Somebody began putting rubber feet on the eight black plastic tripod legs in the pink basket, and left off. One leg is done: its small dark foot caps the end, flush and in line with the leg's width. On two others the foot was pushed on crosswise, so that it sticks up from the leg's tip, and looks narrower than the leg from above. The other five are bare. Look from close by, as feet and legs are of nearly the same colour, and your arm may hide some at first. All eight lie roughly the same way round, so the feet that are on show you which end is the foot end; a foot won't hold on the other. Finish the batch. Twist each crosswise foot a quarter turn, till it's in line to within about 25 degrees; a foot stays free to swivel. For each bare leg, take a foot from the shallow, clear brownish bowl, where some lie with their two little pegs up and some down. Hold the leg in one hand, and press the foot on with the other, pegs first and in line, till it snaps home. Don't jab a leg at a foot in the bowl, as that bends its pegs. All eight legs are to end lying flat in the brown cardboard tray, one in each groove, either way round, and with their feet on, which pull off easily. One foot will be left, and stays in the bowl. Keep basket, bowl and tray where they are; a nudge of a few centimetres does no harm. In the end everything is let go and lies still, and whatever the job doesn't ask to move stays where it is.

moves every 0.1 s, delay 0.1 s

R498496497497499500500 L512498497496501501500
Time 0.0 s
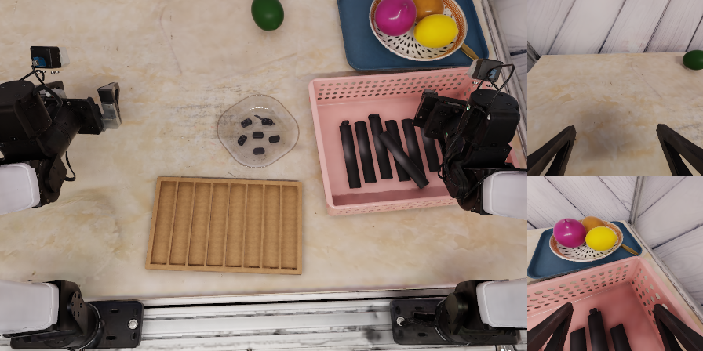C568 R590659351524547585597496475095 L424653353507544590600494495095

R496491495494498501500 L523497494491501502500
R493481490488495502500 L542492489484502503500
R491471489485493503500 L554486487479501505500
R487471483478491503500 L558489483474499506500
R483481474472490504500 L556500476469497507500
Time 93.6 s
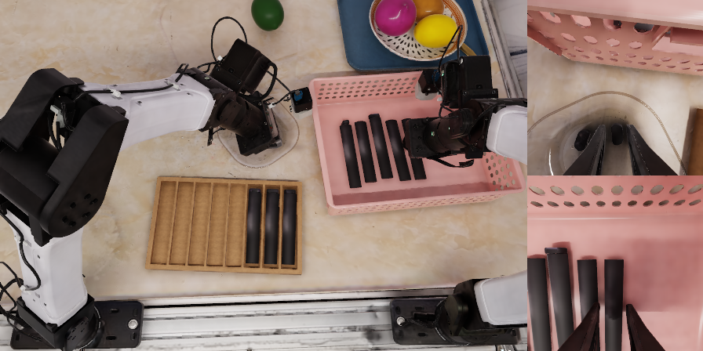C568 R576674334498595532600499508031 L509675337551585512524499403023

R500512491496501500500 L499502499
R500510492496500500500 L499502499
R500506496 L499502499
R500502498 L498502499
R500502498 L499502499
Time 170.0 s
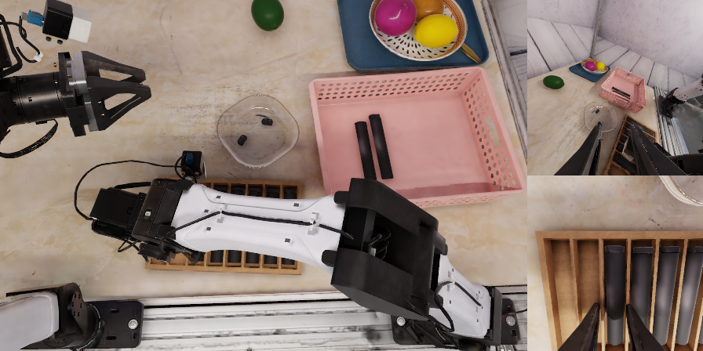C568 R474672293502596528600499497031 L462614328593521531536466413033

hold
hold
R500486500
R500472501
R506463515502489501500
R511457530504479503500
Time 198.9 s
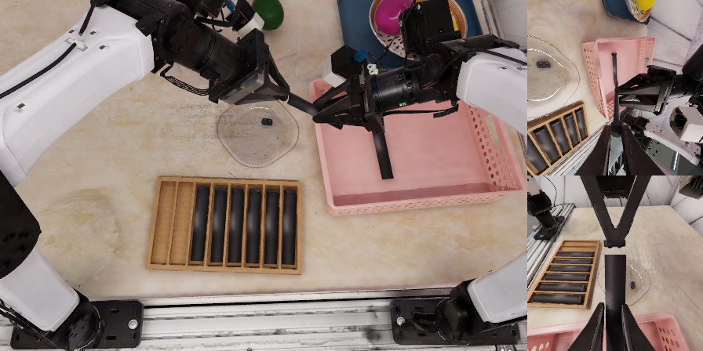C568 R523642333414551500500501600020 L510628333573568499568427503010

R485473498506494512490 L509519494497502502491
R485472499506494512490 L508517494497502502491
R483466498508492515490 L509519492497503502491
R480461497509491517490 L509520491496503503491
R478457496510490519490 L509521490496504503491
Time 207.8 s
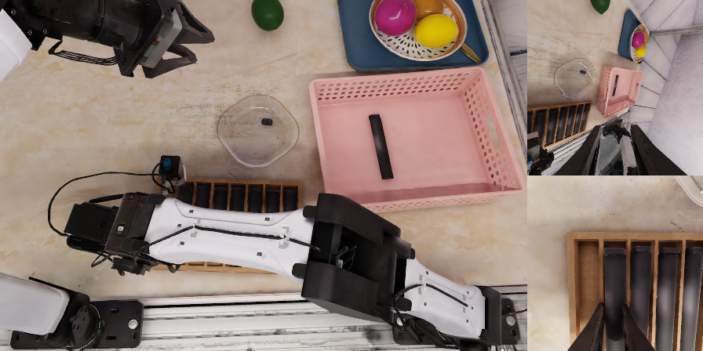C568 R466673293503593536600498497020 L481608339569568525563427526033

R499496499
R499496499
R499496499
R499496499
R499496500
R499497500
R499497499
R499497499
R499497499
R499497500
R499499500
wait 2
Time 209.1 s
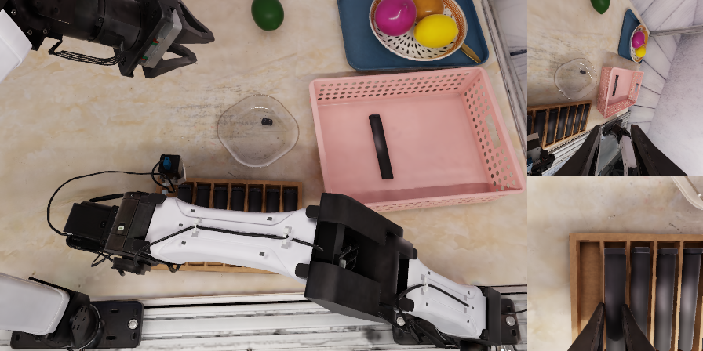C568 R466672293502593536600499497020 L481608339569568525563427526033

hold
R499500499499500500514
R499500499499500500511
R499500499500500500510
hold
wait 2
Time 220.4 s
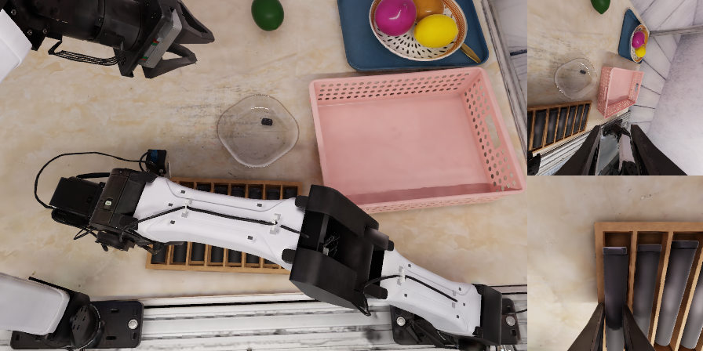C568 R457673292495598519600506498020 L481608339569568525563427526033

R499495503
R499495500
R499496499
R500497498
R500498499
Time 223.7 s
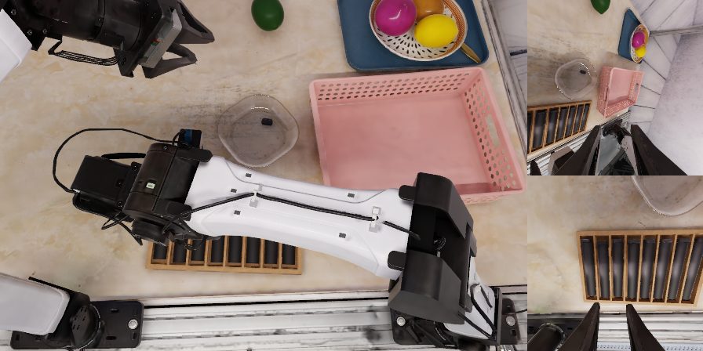C568 R476649290494598520600507496031 L481608339569568525563427526033

R533482495
R520494498
R512502499
R507507500
R505507501
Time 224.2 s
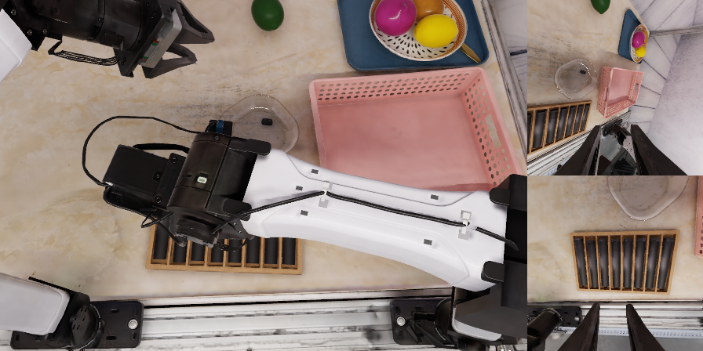C568 R484641288492598520600509496031 L481608339569568525563427526033

R505507501
R504506501
R504505501
R502504500
R501503500
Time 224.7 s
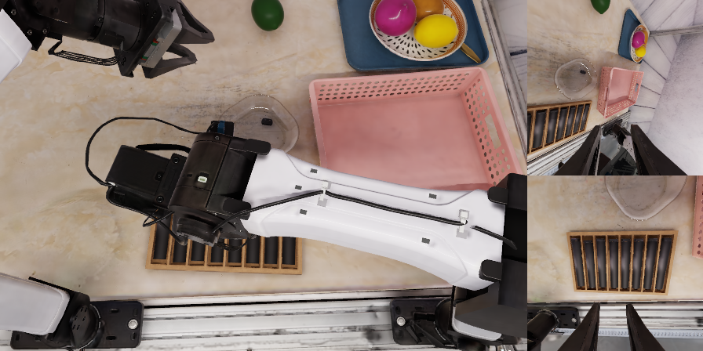C568 R485642289494598520600507496031 L481608339569568525563427526033

R501502500
R501502500
R500502500
hold
hold
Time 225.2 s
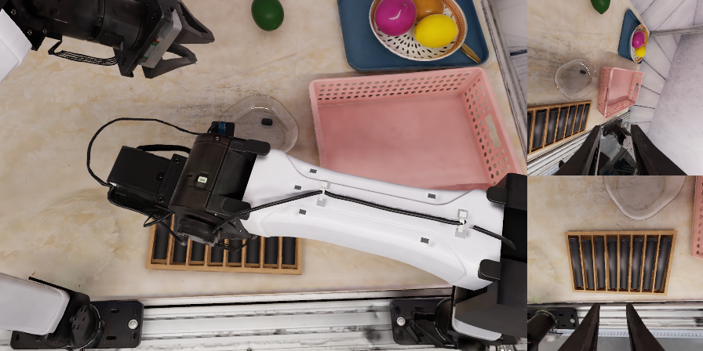C568 R486642289494598520600506497031 L481608339569568525563427526033

hold
hold
hold
hold
hold
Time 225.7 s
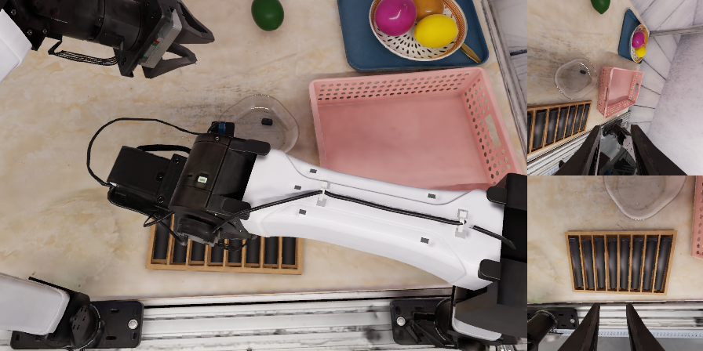C568 R486642289494598520600506497031 L481608339569568525563427526033

hold
hold
hold
hold
hold
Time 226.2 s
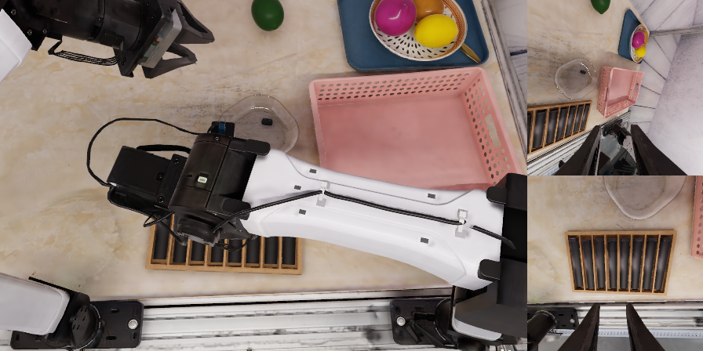C568 R486642289495598520600506497031 L481608339569568525563427526033

done
